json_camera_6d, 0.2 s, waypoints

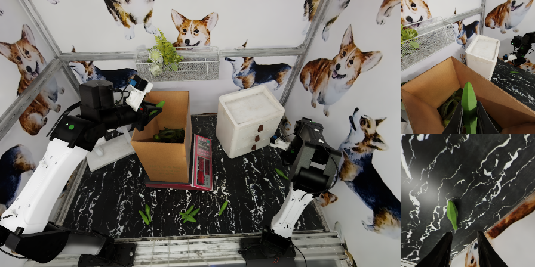R 416 136 897, 1 64 77, 77 -50 40, 36. L -147 -82 614, 66 -27 70, 69 58 -43, 19. Camera 854, -1 -65 -76
{"right": {"position": [0.416, 0.136, 0.897], "rotation": [-0.642, -0.586, 0.495, 0.767, -0.500, 0.403], "gripper": 0.036}, "left": {"position": [-0.147, -0.082, 0.614], "rotation": [0.291, -0.770, -0.568, 0.694, 0.578, -0.429], "gripper": 0.019}}

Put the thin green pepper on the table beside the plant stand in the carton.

{"right": {"position": [0.416, 0.145, 0.903], "rotation": [-0.649, -0.579, 0.494, 0.761, -0.505, 0.408], "gripper": 0.037}, "left": {"position": [-0.149, -0.082, 0.616], "rotation": [0.287, -0.778, -0.558, 0.705, 0.566, -0.427], "gripper": 0.040}}
